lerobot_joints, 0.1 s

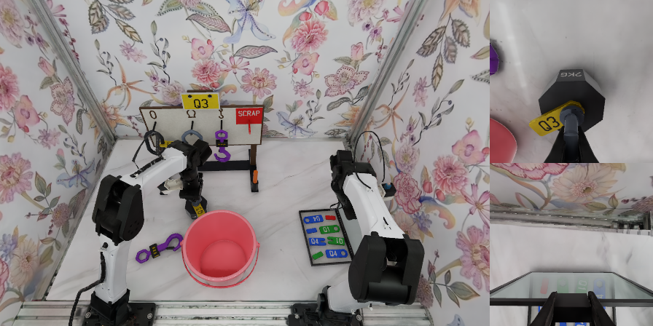R joints -5 86 71 -70 33 78, 265 -416 176, 4 -54 -84, -100 -8 0, 30. L joints -27 123 104 -73 0 -115, 363 123 88, -1 2 -100, 100 -3 -1, 11. Camera -130 -55 880, 64 0 -77, 0 -100 1
{"right_j1.pos": -5.0, "right_j2.pos": 85.5, "right_j3.pos": 71.5, "right_j4.pos": -69.7, "right_j5.pos": 32.6, "right_j6.pos": 78.4, "right_grip.pos": 32, "left_j1.pos": -27.0, "left_j2.pos": 123.0, "left_j3.pos": 104.4, "left_j4.pos": -73.1, "left_j5.pos": -0.3, "left_j6.pos": -114.8, "left_grip.pos": 11}

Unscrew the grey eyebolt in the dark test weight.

{"right_j1.pos": -12.0, "right_j2.pos": 85.1, "right_j3.pos": 69.6, "right_j4.pos": -60.8, "right_j5.pos": 37.4, "right_j6.pos": 66.9, "right_grip.pos": 29, "left_j1.pos": -27.0, "left_j2.pos": 123.1, "left_j3.pos": 104.7, "left_j4.pos": -73.1, "left_j5.pos": 0.1, "left_j6.pos": -116.8, "left_grip.pos": 6}
